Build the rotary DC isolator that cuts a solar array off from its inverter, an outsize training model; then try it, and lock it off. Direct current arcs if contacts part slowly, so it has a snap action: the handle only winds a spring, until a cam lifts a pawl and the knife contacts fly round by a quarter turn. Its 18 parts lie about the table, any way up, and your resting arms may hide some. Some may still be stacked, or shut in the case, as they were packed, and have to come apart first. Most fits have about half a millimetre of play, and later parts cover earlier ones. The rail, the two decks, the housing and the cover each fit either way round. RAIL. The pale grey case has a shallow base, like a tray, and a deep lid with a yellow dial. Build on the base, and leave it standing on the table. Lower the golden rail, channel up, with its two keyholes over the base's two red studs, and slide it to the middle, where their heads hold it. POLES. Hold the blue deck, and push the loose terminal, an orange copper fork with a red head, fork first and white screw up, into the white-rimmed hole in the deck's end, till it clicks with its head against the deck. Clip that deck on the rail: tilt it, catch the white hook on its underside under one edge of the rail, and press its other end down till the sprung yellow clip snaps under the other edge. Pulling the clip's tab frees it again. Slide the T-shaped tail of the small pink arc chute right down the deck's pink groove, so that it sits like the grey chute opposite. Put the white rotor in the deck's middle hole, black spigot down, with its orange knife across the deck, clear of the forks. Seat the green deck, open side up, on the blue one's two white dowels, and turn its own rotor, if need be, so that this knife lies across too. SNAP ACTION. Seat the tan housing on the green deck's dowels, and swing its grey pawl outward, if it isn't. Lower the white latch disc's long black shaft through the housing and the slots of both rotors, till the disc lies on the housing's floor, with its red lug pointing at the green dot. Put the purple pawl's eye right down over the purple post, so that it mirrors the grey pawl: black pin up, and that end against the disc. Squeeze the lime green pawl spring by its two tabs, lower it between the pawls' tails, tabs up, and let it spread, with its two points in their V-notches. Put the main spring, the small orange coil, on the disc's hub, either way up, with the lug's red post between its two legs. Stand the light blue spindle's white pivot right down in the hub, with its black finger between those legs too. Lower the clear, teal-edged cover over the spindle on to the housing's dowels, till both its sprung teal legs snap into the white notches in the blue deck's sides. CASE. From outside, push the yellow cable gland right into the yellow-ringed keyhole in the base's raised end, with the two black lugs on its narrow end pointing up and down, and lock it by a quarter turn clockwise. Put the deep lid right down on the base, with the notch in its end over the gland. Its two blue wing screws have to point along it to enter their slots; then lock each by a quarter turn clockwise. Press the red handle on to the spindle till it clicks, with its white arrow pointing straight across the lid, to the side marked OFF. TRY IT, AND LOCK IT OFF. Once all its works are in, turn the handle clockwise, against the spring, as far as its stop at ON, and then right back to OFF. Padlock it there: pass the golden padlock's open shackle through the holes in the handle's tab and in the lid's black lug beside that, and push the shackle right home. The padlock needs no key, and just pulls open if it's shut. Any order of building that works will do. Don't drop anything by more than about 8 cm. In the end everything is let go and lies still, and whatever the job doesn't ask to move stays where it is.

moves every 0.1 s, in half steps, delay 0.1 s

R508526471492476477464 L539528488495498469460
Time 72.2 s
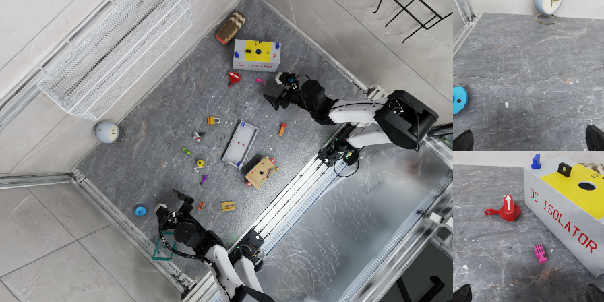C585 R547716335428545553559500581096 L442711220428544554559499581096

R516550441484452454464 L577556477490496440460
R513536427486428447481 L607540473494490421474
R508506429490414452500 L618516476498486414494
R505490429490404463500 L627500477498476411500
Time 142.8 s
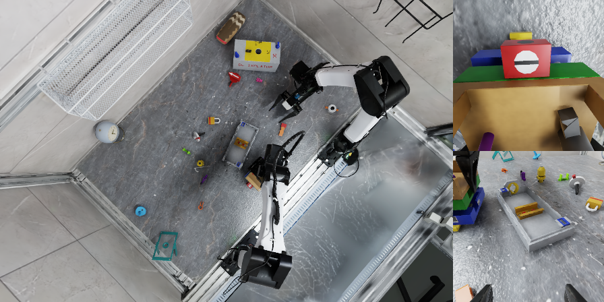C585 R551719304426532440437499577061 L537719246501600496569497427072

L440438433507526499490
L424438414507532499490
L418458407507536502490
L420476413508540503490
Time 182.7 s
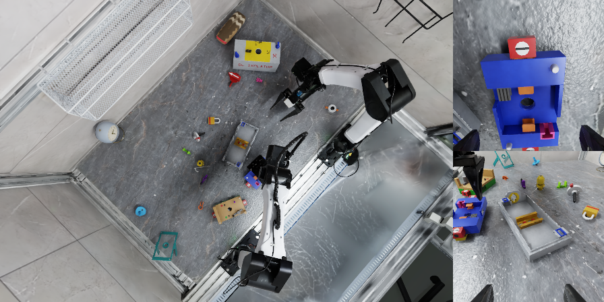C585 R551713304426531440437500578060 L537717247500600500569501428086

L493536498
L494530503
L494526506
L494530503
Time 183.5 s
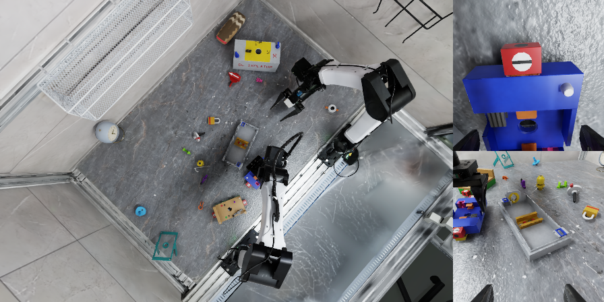C585 R551713304426531440437500578060 L537725247500600501569501428086

L493520496
L493516496
L493512498
L493512496
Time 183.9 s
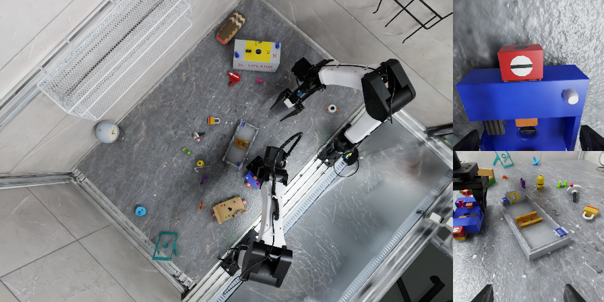C585 R551713304426531440437500578060 L537726247500600501570501428086

L493512496
L493512496
L494508497
L499506499
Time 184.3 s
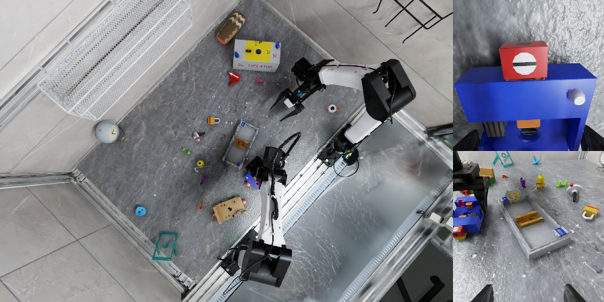C585 R551713304426532440437499578060 L536727246500600500570501429086

hold
hold
hold
hold
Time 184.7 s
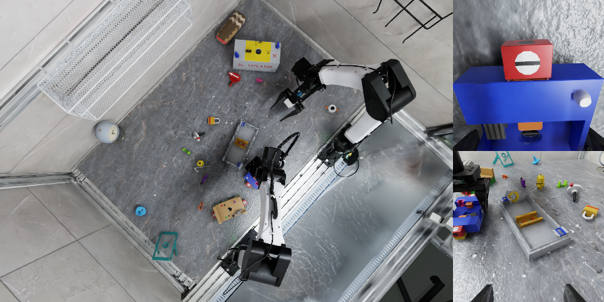C585 R551713304426532440437499578060 L536728246500600501571500429086

L501498499497500500460
L500500500497500500460
L500498500499500501460
L500498500499500501460
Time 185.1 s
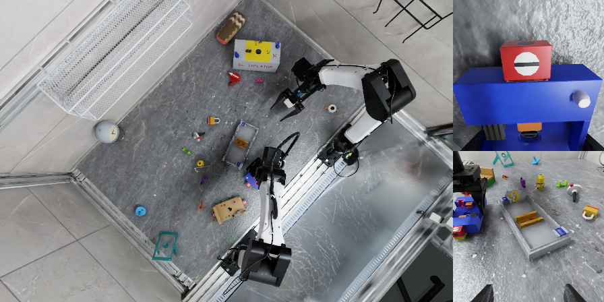C585 R551713304426532440437499578060 L536728246500600500571500429072

L499498499499500501460
hold
hold
hold
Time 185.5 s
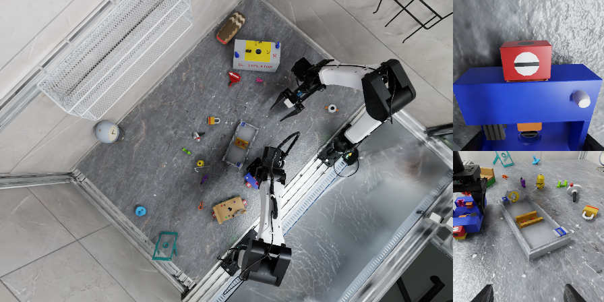C585 R551713304426532440437499578060 L536728246500600500571500429072

hold
L499480496497500500490
L499460490
L494446503497496497490
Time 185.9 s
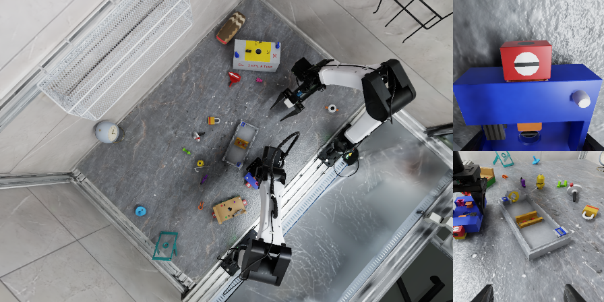C585 R551713304426532440437499578060 L536728245500600498571499429072

L490436518503494494490
L476424547513486490490
L466420566519480488490
L454420585523474486490
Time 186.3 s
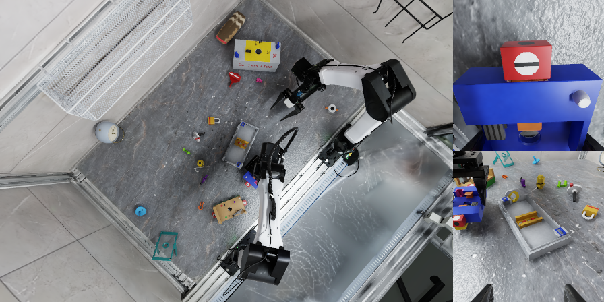C585 R551713304426532440437499578060 L533720249502600498574497433072

L449424598524472485490
L448448599524474485490
L448470593523474486490
L457486582522478488490
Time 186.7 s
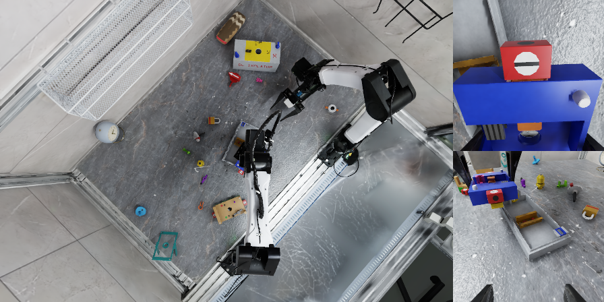C585 R551713304426532440437499578060 L524711263507599509584500445072

L461490584523480489490
L472494576524486491490
L481494567524490494490
L492500546520494495490
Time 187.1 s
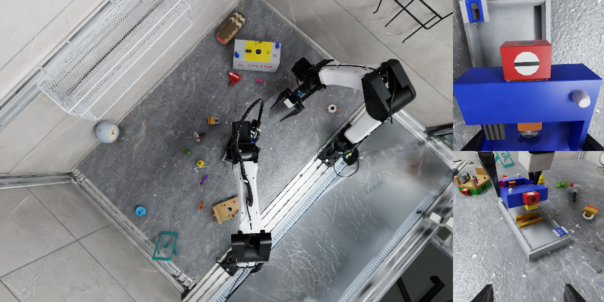C585 R551713304426532440437499578060 L517714271509599513589498455072

L498504535517498495490
L501498530516500496490
L501496524514500498490
L501494521513500499490
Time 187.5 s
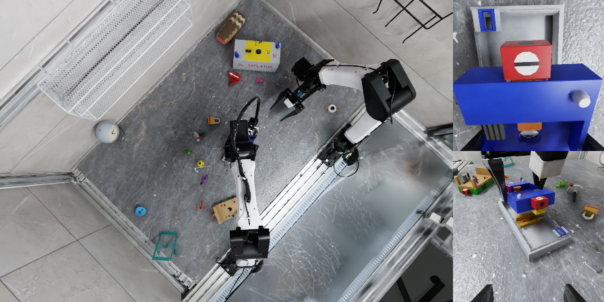C585 R551713304426532440437499578060 L516716274509598515590498456072

L501492518511500497490
L501492518511500497490
L501492518511500497490
L501492516511500497490
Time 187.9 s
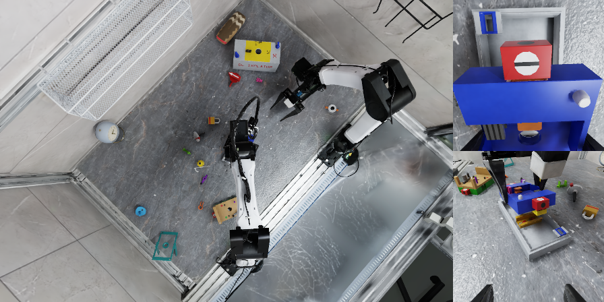C585 R551713304426532440437499578060 L516716274510598516590498457072

L501490513510500499490
L500488508507500499490
L498484507
L498484504
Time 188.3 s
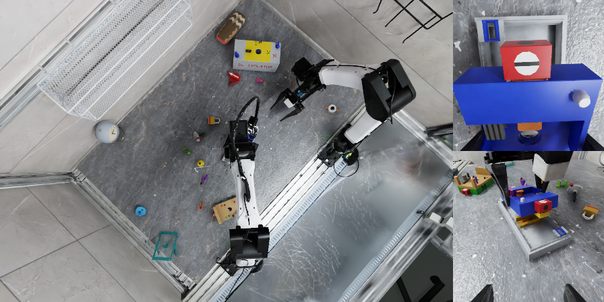C585 R551713304426532440437499578060 L516717276511598519590499457072

L500486503
L500486503
L501486501
L500486503
L501488501
L501490501
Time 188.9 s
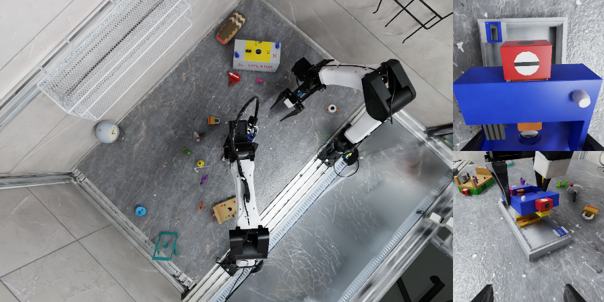C585 R551713304426532440437499578060 L516716276511597520590499457072

L501494501
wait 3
L500506503503502500490
L498510504506502500490
L498518504
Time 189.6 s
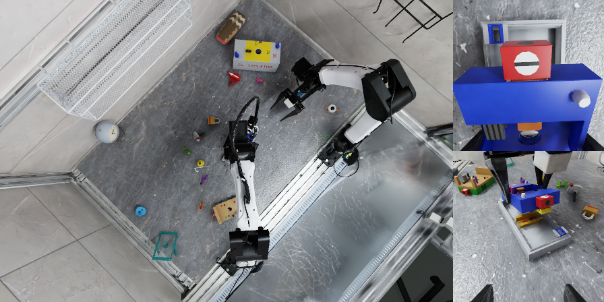C585 R551713304426532440437499578060 L516715276511597521590499457072

L497524500
L497524497
L497524497
L496526496
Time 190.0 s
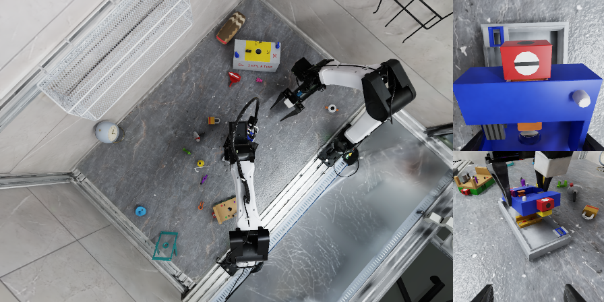C585 R551713304426532440437499578060 L516717277511597523590500457072

L497526494499500499490
L497522494
L496518496
L496516496
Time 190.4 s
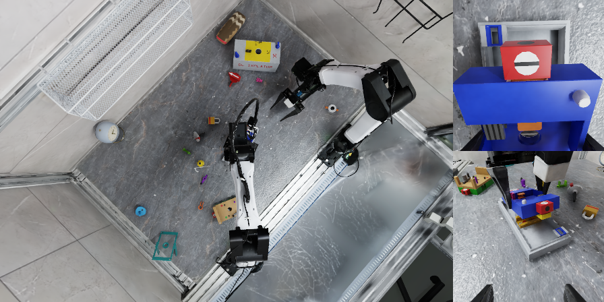C585 R551713304426532440437499578060 L516718276511597523590500457072

L496516496
L497518494
L497518494
L497516494
L497510497
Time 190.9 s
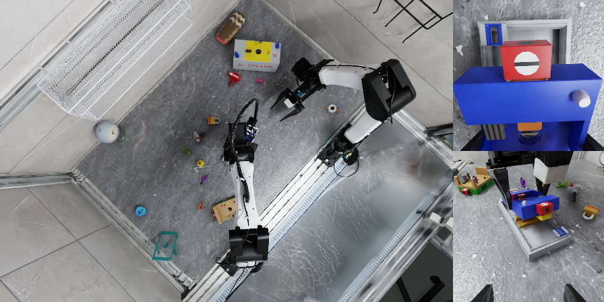C585 R551713304426532440437499578060 L516719276511597523590500457072

L500506500
L500506500
L501506499
L501506499
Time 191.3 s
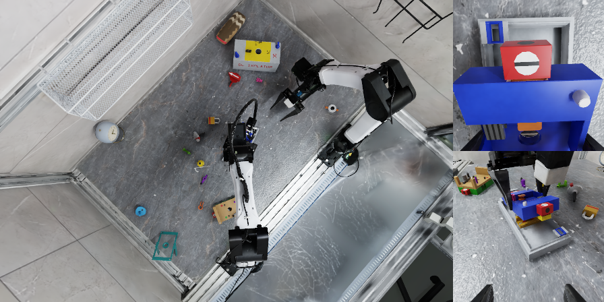C585 R551713304426532440437499578060 L516719276511597523590500457072

L500506497
L500504497
L501504499
L501504499
L501504499
L500504497
L501504499
L500512500
L500518500500500503490
L500524500
L500528500
L500520503
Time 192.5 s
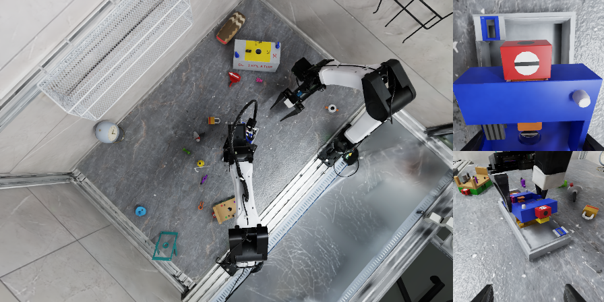C585 R551713304426532440437499578060 L516721275511597523590500457072

L500520506
L498520504
L498522504497500503490
L499524501
